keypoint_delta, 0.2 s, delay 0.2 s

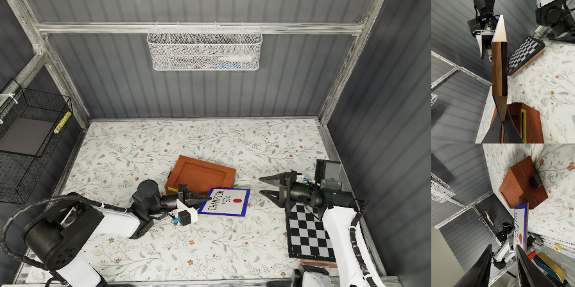R 143 660 378, -83 37 42, 5 80 -60, 40. L -28 720 362, 99 5 14, 5 79 -61, 4. Camera 882, 0 77 63, 100 0 0

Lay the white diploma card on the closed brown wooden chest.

R489502508502497505502504500 L496497497501493500501500494
